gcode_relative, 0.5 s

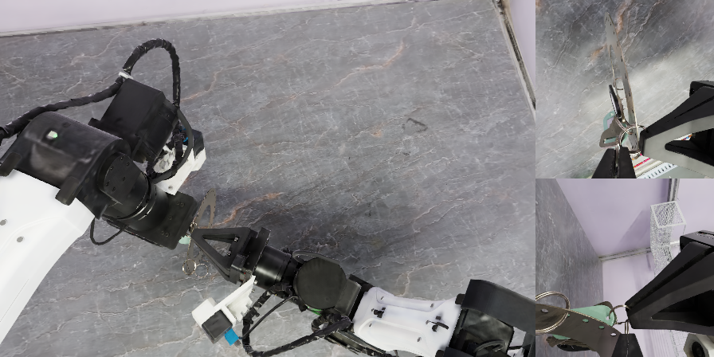R 250 86 162, 50 86 3, 17 -13 98, 2. L 263 118 179, -9 -18 -98, -49 -85 20, 2. Camera 127 3 741, 33 -3 -94, -11 -99 0

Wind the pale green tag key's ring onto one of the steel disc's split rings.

T1 G91 G1 X0.0 Y-0.6 Z-0.4 A-0.1 B0.1 C-0.2 S0.0
T2 G91 G1 X-1.5 Y-1.2 Z-0.2 A-0.3 B0.3 C-0.1 S0.0
